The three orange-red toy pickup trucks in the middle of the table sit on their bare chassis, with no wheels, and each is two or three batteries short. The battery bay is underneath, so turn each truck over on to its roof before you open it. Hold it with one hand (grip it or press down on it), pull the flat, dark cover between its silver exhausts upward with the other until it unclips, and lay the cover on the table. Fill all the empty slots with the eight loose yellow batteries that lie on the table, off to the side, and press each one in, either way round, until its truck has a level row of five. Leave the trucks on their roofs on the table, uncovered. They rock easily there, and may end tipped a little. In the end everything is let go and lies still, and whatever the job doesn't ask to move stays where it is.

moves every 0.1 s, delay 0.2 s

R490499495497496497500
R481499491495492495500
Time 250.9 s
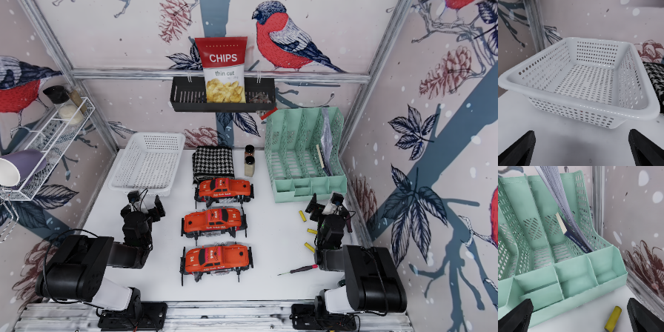C551 R577694369524515596596508474088 L403700371474520594596499527087

R459496480489482489500
R441498472483474483500
R429503465477469479500
R427515461471467476500
R429523461466468473500
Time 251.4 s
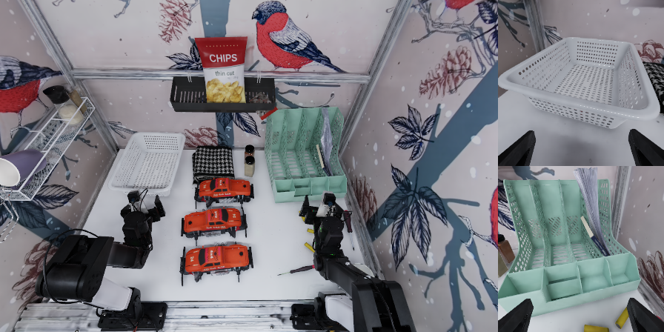C551 R564687363509516598600498492088 L403700371474520594596499527087

R431523459466468471500
R433521456468469471500
R438518454470470470500
R442515455472471470500
R444510456474471470500
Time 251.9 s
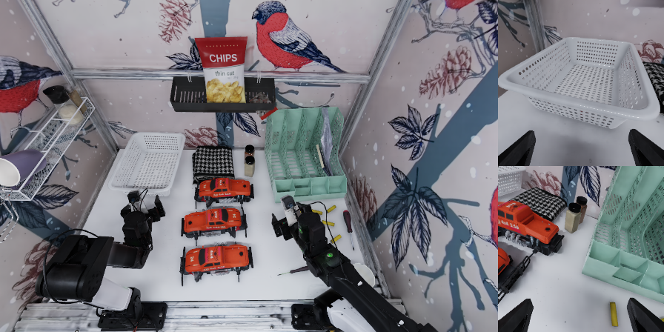C551 R531687349472546584587476542088 L403700371474520594596499527087

R445507456476471471500
R445504455477470472500
R445502455477469473500
R446501454476468473500
R446502452476467474500
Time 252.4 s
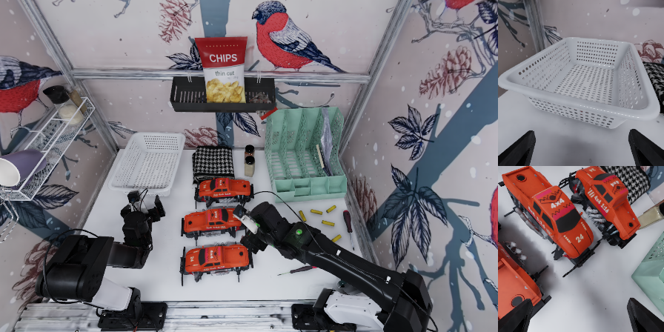C551 R502687334464578551551471581088 L403700371474520594596499527087

R447503449475467473500
R456511451476468474500
R464517454477470476500
R489523464481477479500
R505523474485483483500
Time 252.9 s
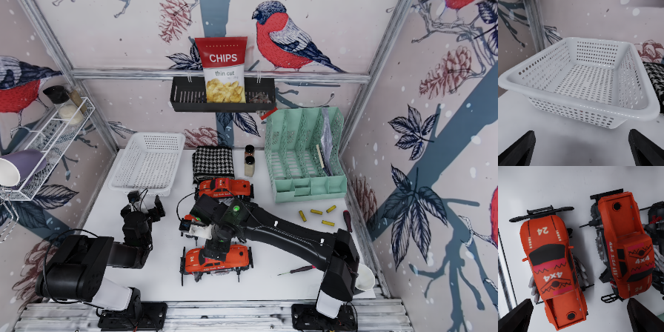C551 R473687321474595516508485599088 L403700371474520594596499527087

R515514482490489488500
R513504487493493493500
R508500491496496496500
R506499493496497497500
R506499494497498497500
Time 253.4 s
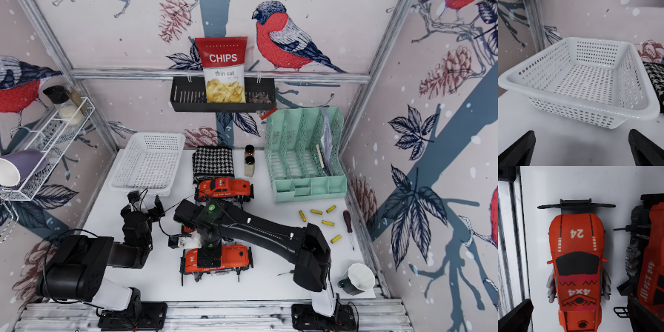C551 R471694315486599501490498599088 L403700371474520594596499527087

R506499494497498497500
R505499495497499497500
R503500497
R501501498
R501502499
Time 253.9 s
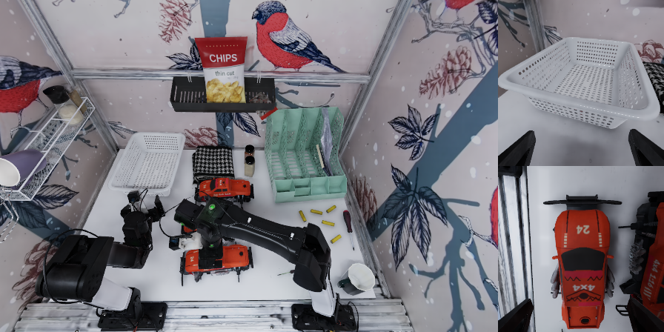C551 R472693314488599499488500599088 L403700371474520594596499527087

hold
hold
hold
hold
hold
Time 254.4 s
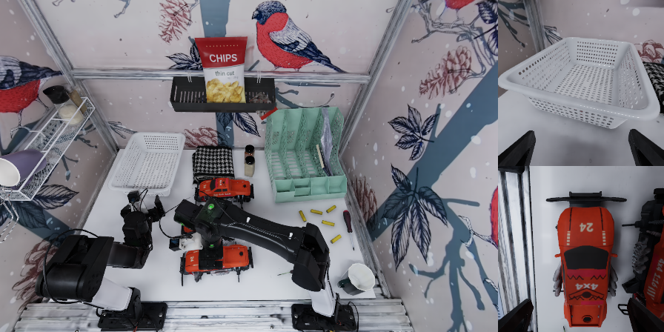C551 R473693313489599497488501599088 L403700371474520594596499527087

hold
R500507503
R501514506
R502529506
R502542504
R501544505
R496538506502501504500
R493527506502501505500
R494521504502500504500
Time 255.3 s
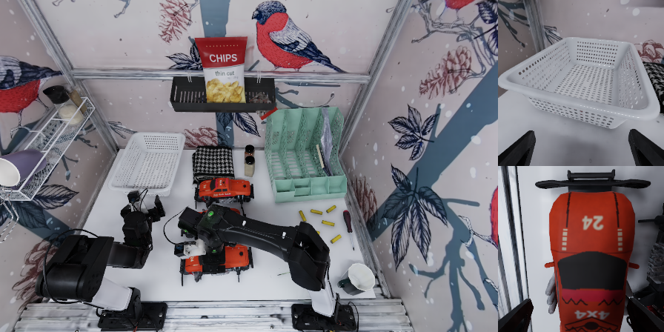C551 R475705313492600496487503599088 L403700371474520594596499527087

R494511504501500504500
R497508503
R500506502
R502506501
R503506501
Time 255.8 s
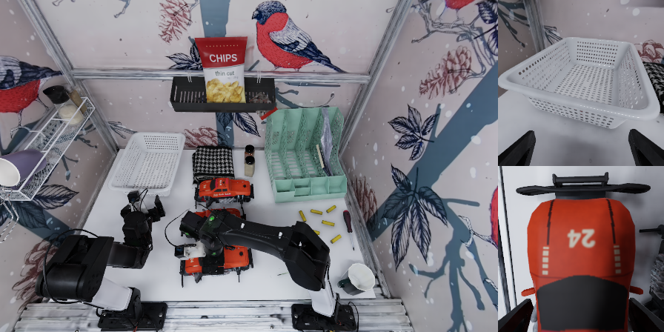C551 R472710314488599498487501599088 L403700371474520594596499527087

R503506501
R503505501500501499460
R501502501501501500460
R500501501501500500460
R501501500500500500460
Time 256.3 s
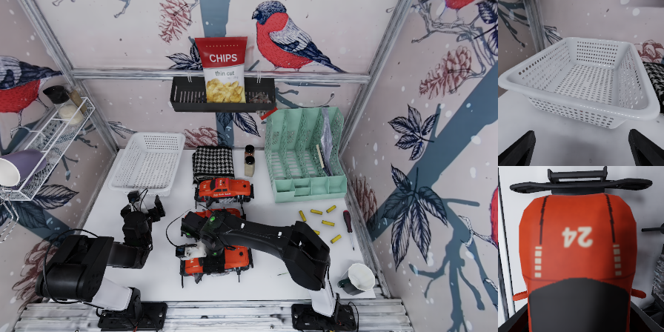C551 R473711314488599497488501599077 L403700371474520594596499527087

R499492499501500501460
R497482498501501503490
R494465494501503508490
R492448490500506514490
R494435485497511519490
R496426481495514523490
R500428482491519525490
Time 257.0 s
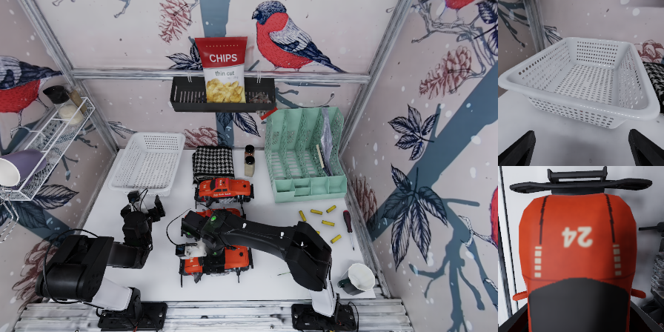C551 R472706313483599498492501600077 L403700371474520594596499527087

R503435484488522525490
R504440492485526526490 L505497499499503495500
R502439501484529529490 L510493498497506491500
R500437512484533532490 L522484496494512480500
R498435518484535535490 L532479496491517470500
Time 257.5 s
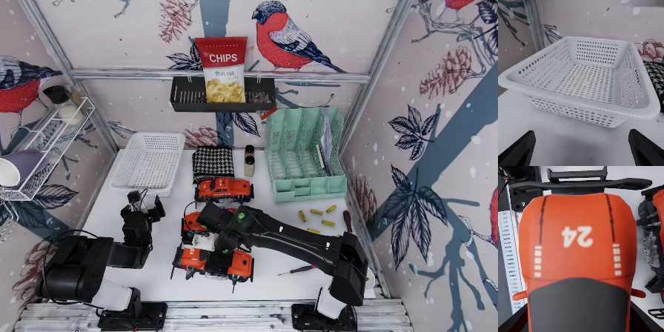C551 R477687308459591493516514598077 L404700370476522595597497526087

R498437524483536537490 L539480495487521463500
R498438530483536538490 L543489492481524460500
R500440537483536540490 L547499489477527459500
R501440541484536541490 L549498486477528458500
R504441543485534543490 L551491485479528457500
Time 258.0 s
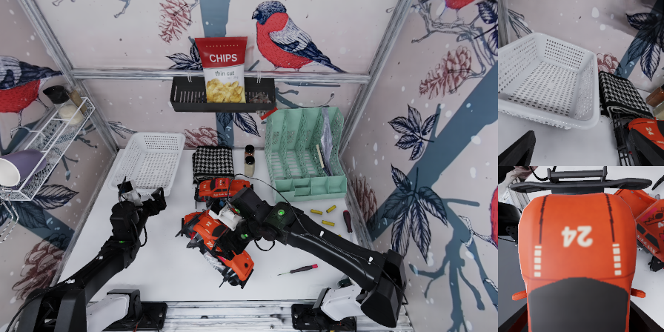C551 R482676317435576502549540578077 L414686370503528596593465507087

R507440544487532544490 L552482484481528456500
R510441544490529544490 L552475485483528456500
R513440543493527544490 L551471486484528456500
R516440539496524542490 L551471486484527456500
R519440536499521541490 L550468486485527456500
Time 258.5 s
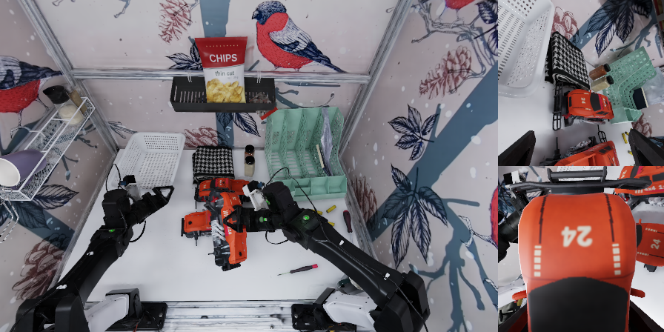C551 R490672333418553523558574535077 L431682366548534581564424494087

R522441533502519539490 L549463487488527456500
R524442532504518537490 L549458488490527456500
R526446530505517535490 L549459487494521467500
R528449529506516534490 L548462486497515477500
R528454524507515531490 L546462487501509487500
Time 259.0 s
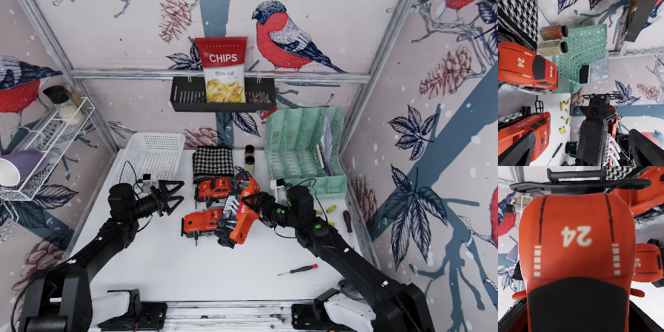C551 R503671349417530547535594501077 L451674363583511555511401504087

R527457521508513529490 L542469492502503492500
R520456516510510524490 L540476497503499496500
R516456513511508520490 L539477501504496497500
R508454508513504515490 L530479504505495498500
R503455505514502511490 L520483507504494498500
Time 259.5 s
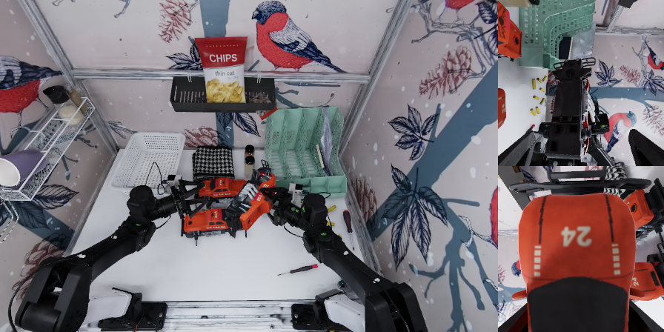C551 R514673356423517561512599488077 L470668356590504544502400506087

R500457504515501508490 L515488509503495498500
R499460503515500507490 L515491509502495499500
R499462502514500506490 L518492507502496499500
R499463502514500506490 L519491505503497498500
R499465501513500505490 L518491506503497498500
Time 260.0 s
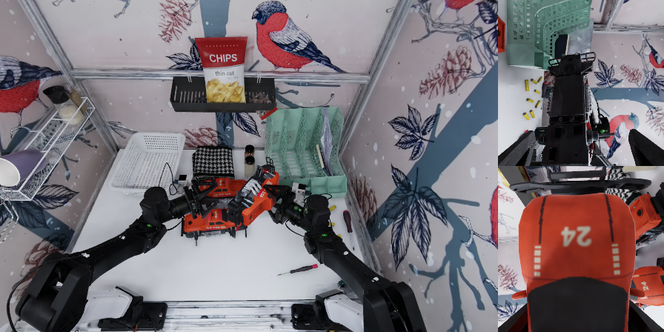C551 R515670357424511564505599489077 L480666355589504546502400504087

R500469501512500504490 L517491507503497498500
R500473501510500503490 L514489507503497498500
R500478500508500502490 L510487506504498498500
R500482500506500502490 L505487506504498498500
R500488500504500501490 L503487506504498498500
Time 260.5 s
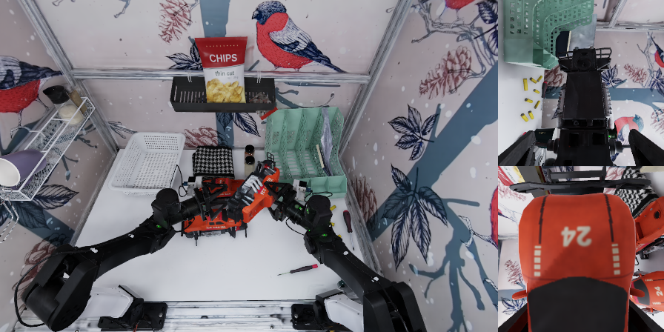C551 R515665358424504564502600496077 L486668355588505547503400505087

R500495501 L502488505503499498500
L502488505503499498500
R500503501 L502488504503499498500
R500503501 L502489504503499498500
R500504501 L502490503503500498500
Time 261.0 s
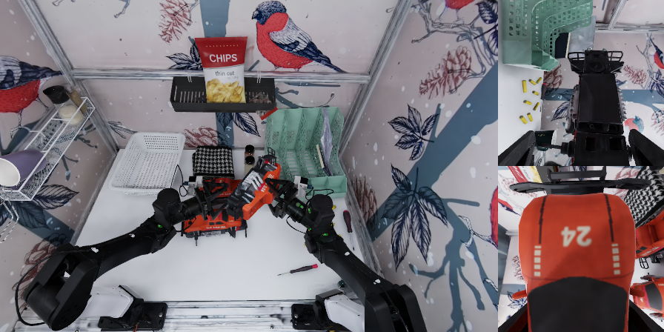C551 R515661358423500564500600501077 L487667356588504548503400504087

R500504501 L502494502
R500504501 L501497501
R500504501
R500504501
R500504501
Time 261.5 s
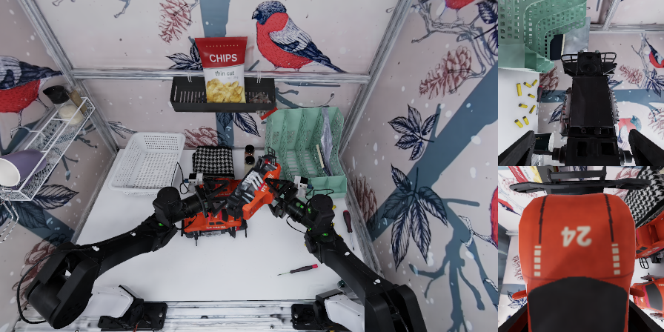C551 R515661358423500564500600501077 L487665357588502548501400502087

R500503500
R500503501
R500502501
hold
hold
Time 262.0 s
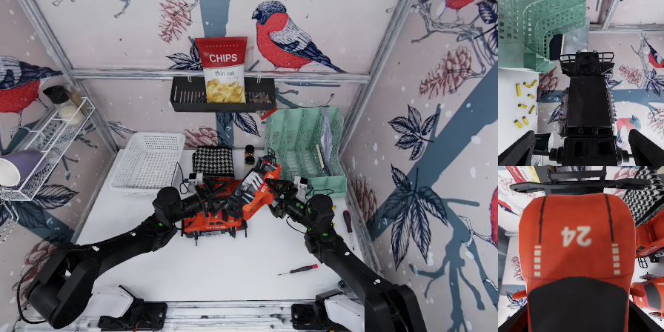C551 R515661358423501564501600500077 L487664357588501548501400502087

hold
L504498499
L509495497501500499500
L517494496501500498500
L522495496501500498500
L521498499
L519498501
L512499502
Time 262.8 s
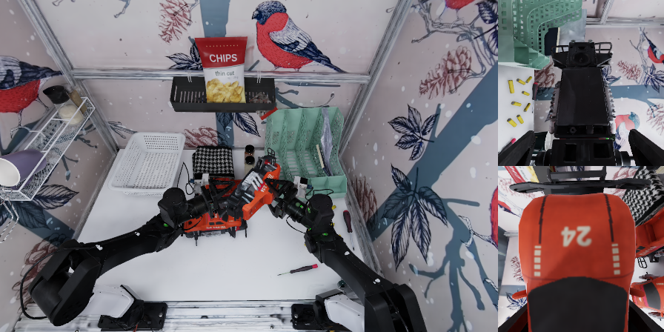C551 R515662358423501564501600500077 L494663354589499546499400500087

L508499502
L503500502
L501501502
L500501502
hold
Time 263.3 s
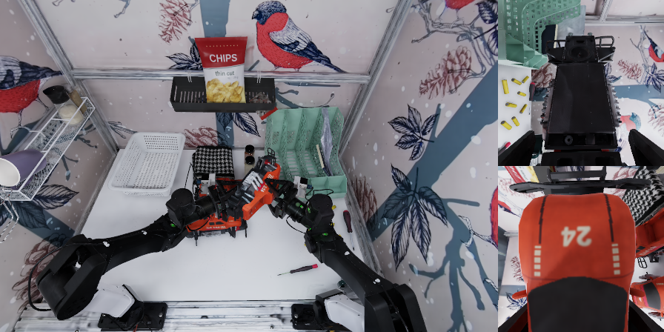C551 R515662358423501564501600500077 L498662355588499547499400500087

hold
hold
L501501501500500500460
L501501500500500500460
L501500500500500500460
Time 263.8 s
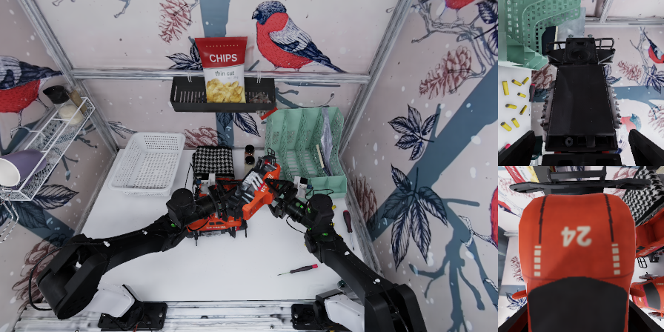C551 R515662358423501564501600500077 L498662355588499547499400500078

L500499500500500500460
R500508499497500499514 L500490499503500497460
R500515499495500498511 L499480499506500495460
R500522499492500497510 L498470498508500493490
R500531498489500496500 L497459497511500490490
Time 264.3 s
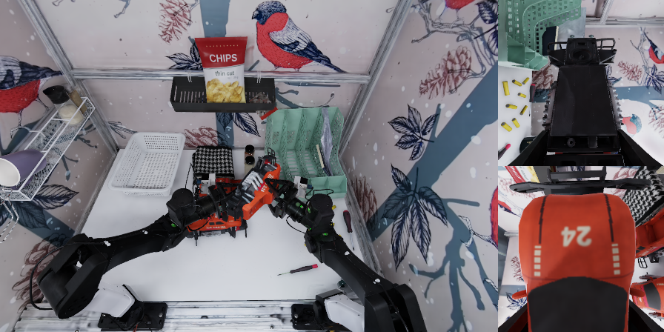C551 R515661358424500564501600500086 L498663355588499547499400500062

R509530490489500497500 L497459497511500490490
R518529483489500497500 L497460497511500491490
R534525468490500499500 L499465495512499494490
R544524455490499500500 L501469494512499496490
R537524459482499495500 L506474490515497503490
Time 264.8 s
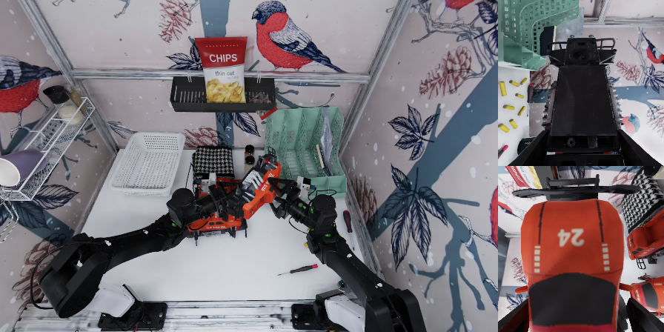C551 R519661357425500566501600501086 L498661355588498548498400499062

R524525468473499490500 L510479489517496510490
R517527476464499484500 L516486485520493519490
R521527477460500479500 L518492484522490526490
R521545481458500474500 L519498484523488531490
R517562481456498471500 L518505486523486535490
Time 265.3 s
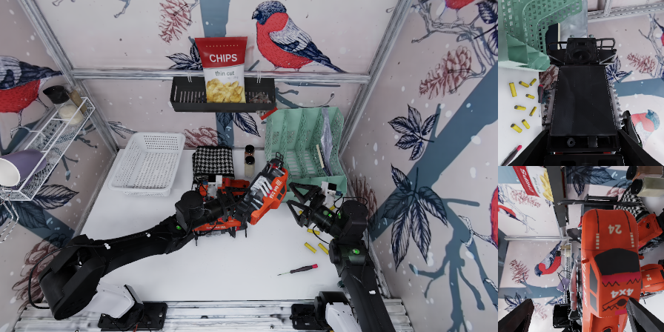C551 R534652347429510570511599496086 L505664351587506549512401491062

R508574484457496469500 L515512489523484538490
R502580485459495468500 L513519493522483540490
R496575482463492467500 L511529495521482542490
R496562481469490466500 L508534495520482544490
R497555482473489466500 L503534494521482545490
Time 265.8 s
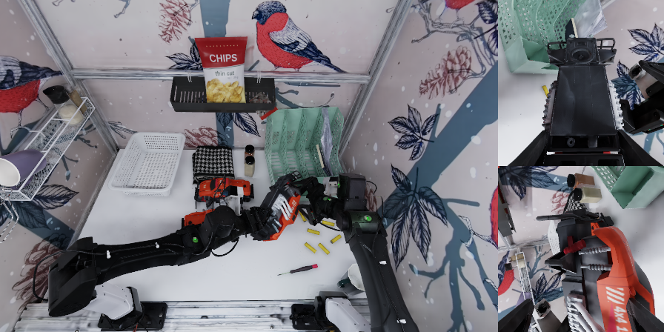C551 R536664349441560554546580462086 L519672339572533561559425471062

R498554481473488466500 L501532494522482545490
R498554478474487466500 L496530495523483545490
R499552476474486465500 L492530497523483545490
R500550473475485465500 L488526500518486534490
R501547471475484466500 L485522502514488523490
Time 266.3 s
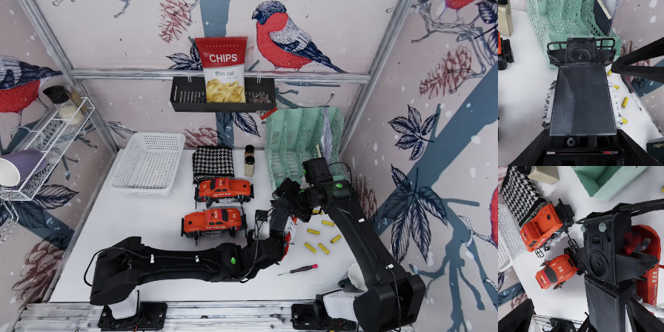C551 R529678351461587531578549460086 L526690331541549577591474468062

R505543470476485468500 L482523504509492516490
R507539469477486469500 L483525504505495512490
R511530470480489474500 L484527504502497511490
R514523471483492479500 L482529502500498511490
R518516472485496484500 L481530500499499512490
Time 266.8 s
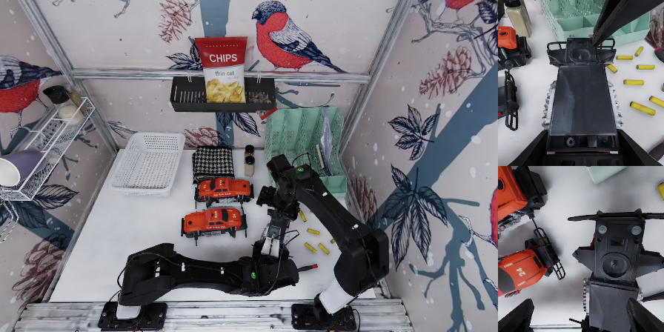C551 R522690350485598511595517473086 L525703328528551582595497470062

R518512473487498487500 L479537498496501515490
R517511474488499489500 L476544496494502518490
R515511474488499490500 L474552494492503520490
R514511475488499491500 L474551494492503520490
R514511475488500491500 L474550494492502520490
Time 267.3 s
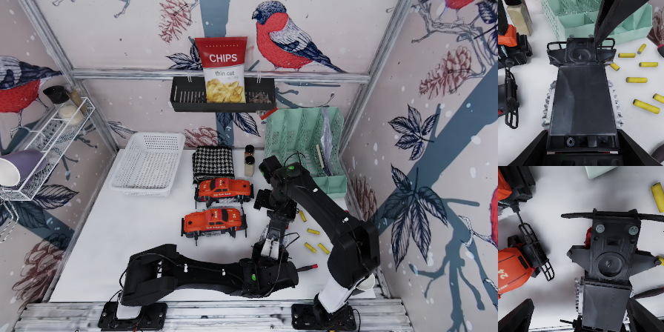C551 R523691349491599509596511475086 L525703328528550582595496470062

R513511476488500492500 L474550495492502520490
R512509479490500494500 L474550495492502520490
R510507483492500495500 L474549495492502520490
R507505487494500497500 L474550495492502520490
R504502493496500498500 L474549495492503520490
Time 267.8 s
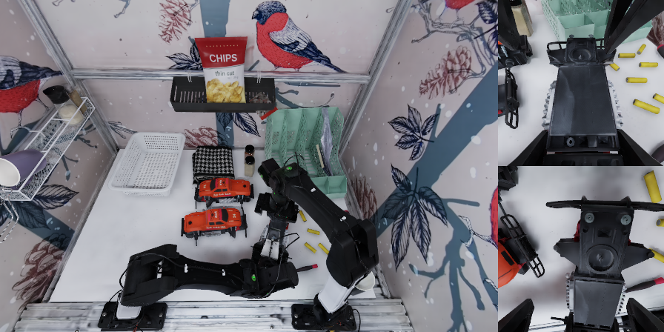C551 R525693346496600502597504475086 L525703328528549582595496470062

R502501497 L474550495492503520490
L474550495492502520490
L474550495492502520490
L474549495492502520490
L474549495492502520490
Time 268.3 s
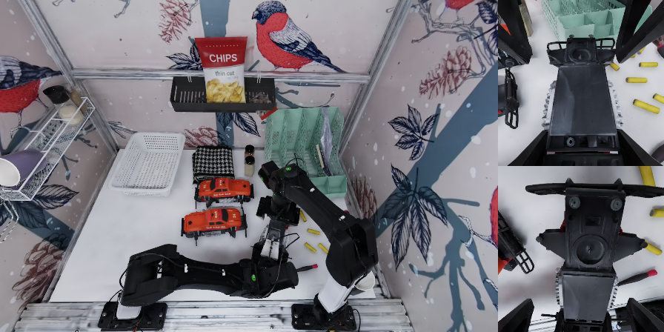C551 R527694343499600497597500475086 L525703328528549582595497470062

L474549495492502520490
L474549495492502520490
L474550495492502520490
R501504498501502499493 L474550495492502520490
R503508495501504498493 L474549495492502520490
R505514493501505497495 L474549495492502520490
R505515493502505498500 L474549495492502520490
R502510498504504500500 L474550495492502520490
R500505501505503501500 L474550495492502520490
R498498504506502502500 L474550495492502520490
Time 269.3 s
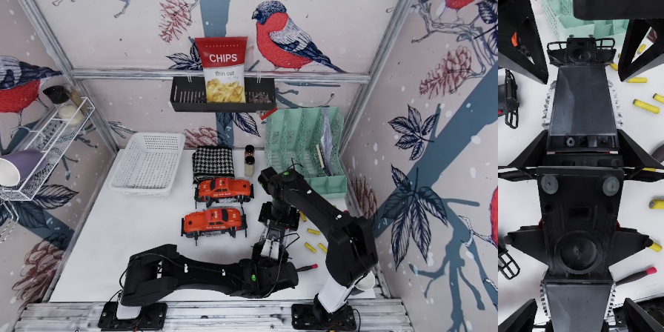C551 R529701339504600492596494473080 L525703328528549582595497470062

R498495504506502502500 L474549495492502520490
R498494503505502502500 L474549495492502520490
R499494502505502501500 L474549495492502520490
R499494501504502501500 L474550495492502520490
R499494501504502501500 L474550495492502520490
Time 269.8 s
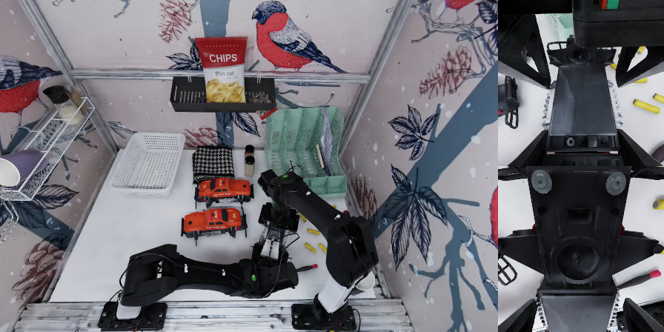C551 R529702340503600493596495473080 L525703328528549582595497470062

R499495501504501501500 L474550495492502520490
R499497501 L474550495492502520490
L474550495492502520490
L474549495492502520490
L474550495492502520490
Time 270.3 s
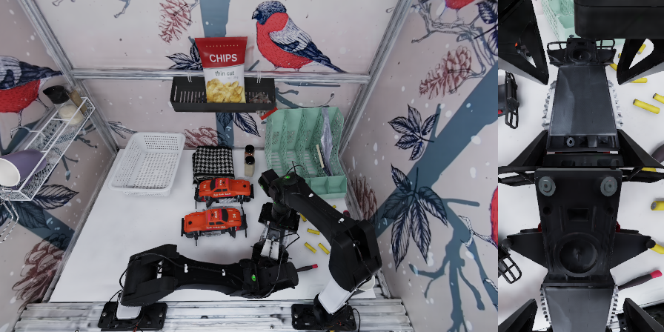C551 R528701340502600497596497471080 L525703328528549582595497470062

L474549495492502520490
L474549495492502520490
R500501499499500500477 L474550495492502520490
R501502499499500500477 L474549495492502520490
R501502499499500500488 L474549495492502520490
R500502499 L474549495492502520490
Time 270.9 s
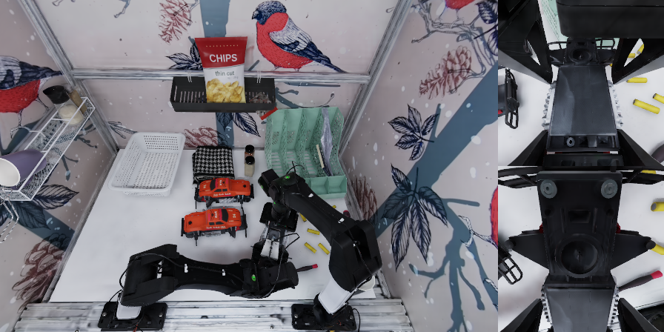C551 R528701340502600498596498471058 L525703328528549582595497470062

R500504500 L474550495492502520490
R500507500 L474549495492502520490
R500507500500501500483 L474549495492502520490
R500507500500501500483 L474550495492502520490
R501506500500501500460 L474550495492502520490
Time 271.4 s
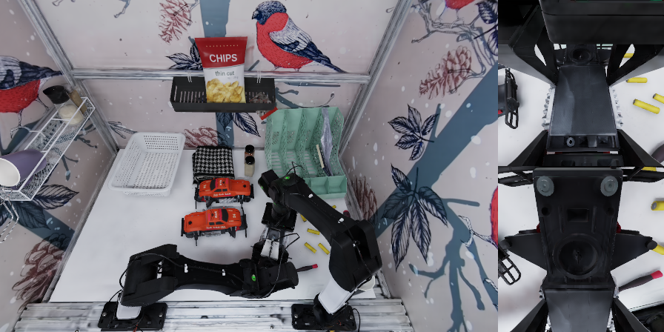C551 R528701340502600498596498471056 L525703328528549582595497470062

R501506500499501500460 L474549495492502520490
R500503500500500502460 L474549495492502520490
R500500501501500505490 L474549495492502519490
R500499501502500509490 L474549495492502519490
R498497500503500512490 L474549495492502519490
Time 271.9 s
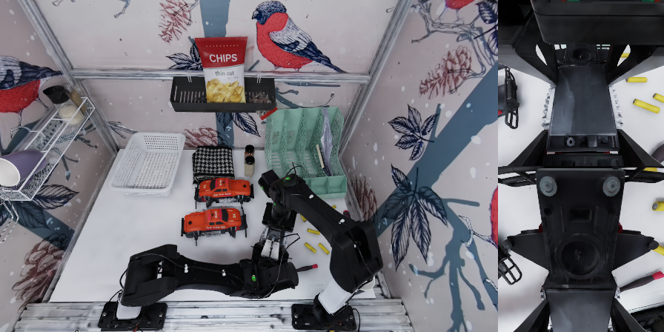C551 R528701340501600499596498471054 L525703328528549583595497470062

R498496500503500514490 L474549495492502519490
R497495501503499515490 L473549496492502519490
R497490501502499511490 L473549496492502519490
R497486501501499508490 L473549496492502519490
R496483501500499505490 L473549495492501519490
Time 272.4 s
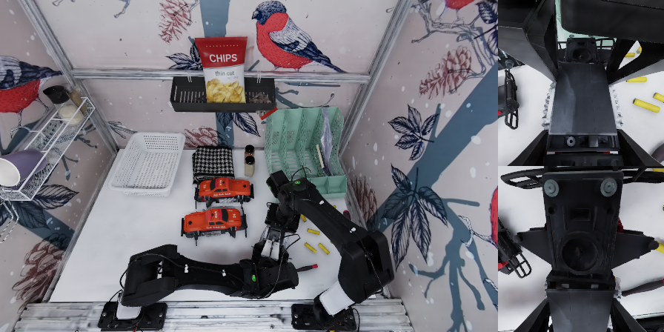C551 R529700340489599503595511471054 L526703328528549583595498469062

R497480501500499504490 L473549496492501519490
R497482501500499504490 L473549496492501519490
R498488501500499503490 L473549496492501519490
R499492500 L473549495492501519490
R500492501 L473549496492501519490
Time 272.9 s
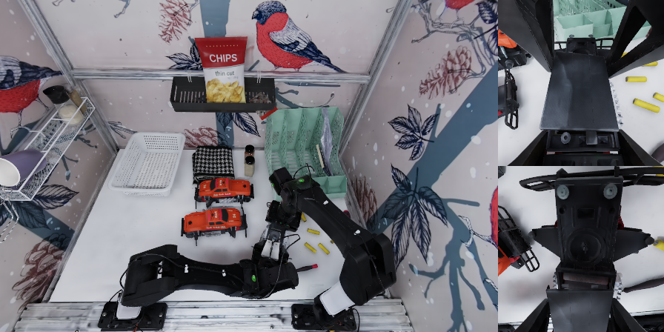C551 R528696340486599504594514471054 L526703328528549583595498469062

R499492501 L473549496492501519490
R499492502 L473549496492501519490
R499493502 L473549496492501519490
R500495502 L473549496492501519490
R500498500 L473549496492501519490
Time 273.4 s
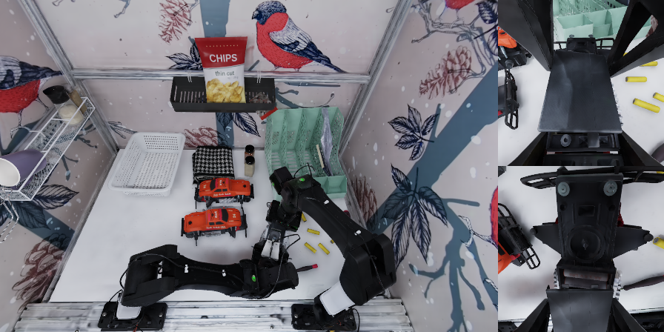C551 R528695340485599503594515471054 L526703328528549583595498469062

L473549496492501519490
L473549496492501519490
L473549496492501519490
L473549496492501519490
L473549496492501519490
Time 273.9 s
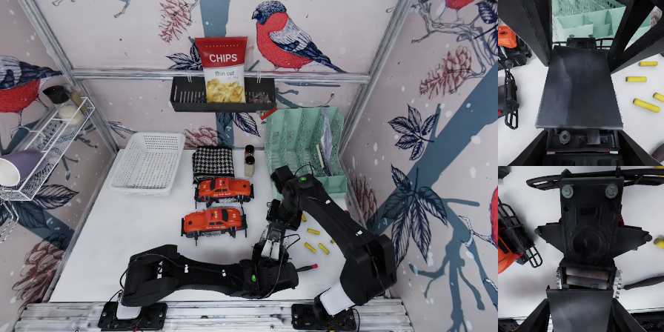C551 R528694340484599503594516471054 L526703328528549583595498469062

L473549496492501519490
R503498503 L480533497494501514505
R506496505 L487517498496501509500
R513491511 L493505499498500505500
R518488516 L499494500500500500500
R520488517 L499494499499500501526
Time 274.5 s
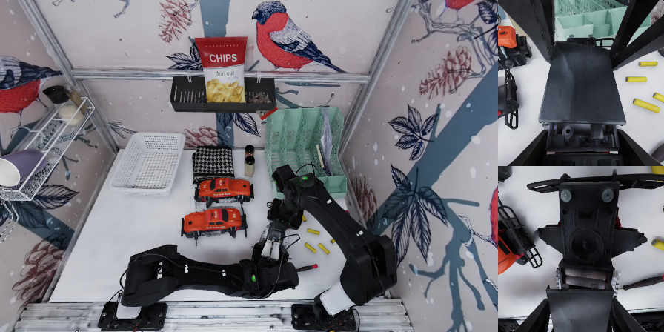C551 R529693341484599504594517471054 L526703328528549583595498469062

R518493515497498499490 L498494501499500501526
R513500508496497498490 L497493502499500501517
R508503504495497498490 L493495501
R504505501496498499490 L491486498499500503500
R502506501496499499490 L490475496500499503500
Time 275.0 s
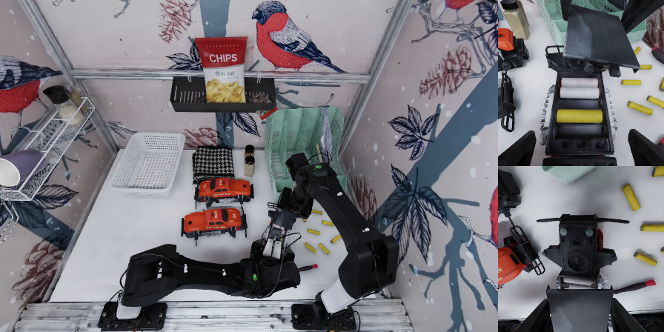C551 R536687348483598507594518470054 L527701328529549582595496469086

R501507500497499499490 L489462494500499503500
R500507501497499499490 L487452491
R499507501497500500490 L471453498496506509500
R499507501497500500490 L454460507492513515500
R499506501 L437465515487524524500
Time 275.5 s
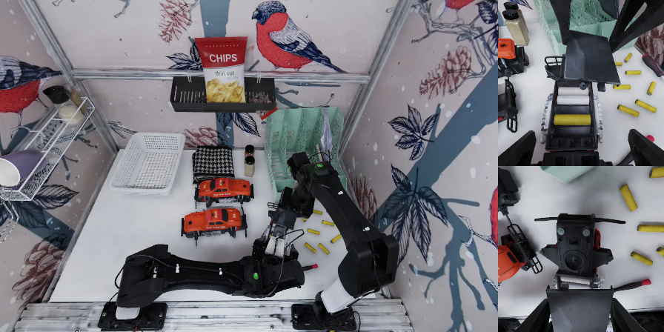C551 R537687347484598506594517472054 L529691326531549581594494467086

R500504501 L426471522484531530500
L423484521481537535500
L425496516479542538500
R494499492 L429512514477546538500
R487499483 L430522513475548537500
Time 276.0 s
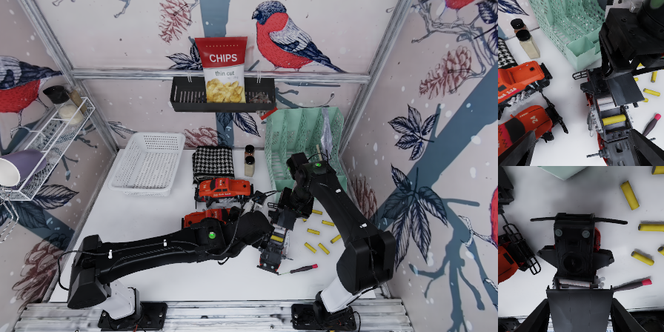C551 R537688348484599504594517471054 L505671339538568563582506443086

R473497463501488499490 L433538512473549535500
R462495444502477497490 L439549511471550535500
R456492434503466497490 L450561504471548532500
R458492432503462496490 L457562496472544528500
R461497433503460495490 L470548484477535520500
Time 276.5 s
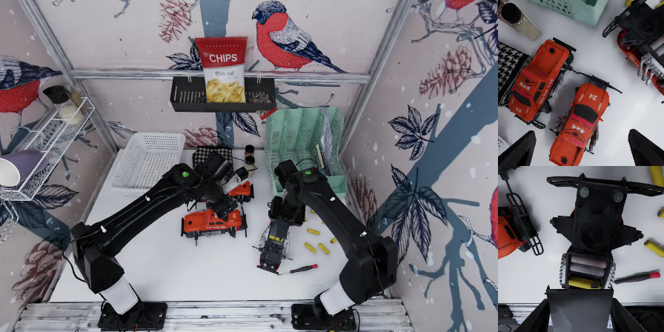C551 R524687334483599501598517493054 L481679357526593527545513412086

R462501433503459493490 L481534479482527514500
R461505435504458493490 L488517478487518508500
R461507438504458494490 L491507481490511504500
R459520450505459494490 L492504483492506503500
R456532461505459494490 L493504483492504502500
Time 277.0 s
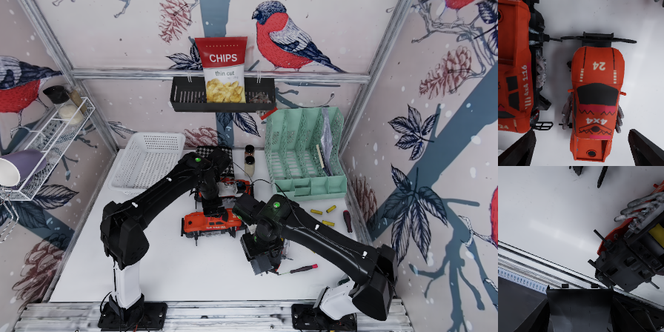C551 R505686305489599495586512550054 L475692357514599507516505401086

R463551487506458496490 L493504484492503502500
R469564507506456499490 L493504484492502502500
R481570516505457500490 L493504485493501502500
R485571517505457501490 L495504488494501502500
R488560512505461503490 L496503492496500502500
